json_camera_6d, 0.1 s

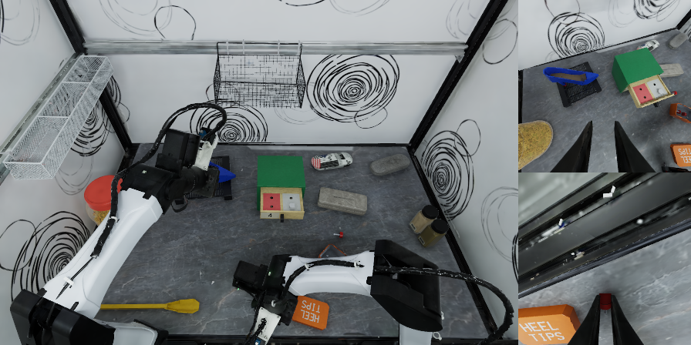R 35 380 784, -4 71 71, -91 -32 27, 15. L -125 9 745, 23 -4 97, 94 26 -22, 30. Camera 861, 1 -64 -76
{"right": {"position": [0.035, 0.380, 0.784], "rotation": [-0.418, 0.629, -0.655, -0.907, -0.324, 0.267], "gripper": 0.015}, "left": {"position": [-0.125, 0.009, 0.745], "rotation": [0.246, -0.964, -0.104, 0.940, 0.263, -0.216], "gripper": 0.030}}

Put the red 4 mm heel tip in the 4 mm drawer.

{"right": {"position": [0.045, 0.356, 0.765], "rotation": [-0.463, 0.614, -0.640, -0.886, -0.336, 0.319], "gripper": 0.008}, "left": {"position": [-0.125, 0.009, 0.745], "rotation": [0.246, -0.964, -0.102, 0.940, 0.263, -0.216], "gripper": 0.030}}
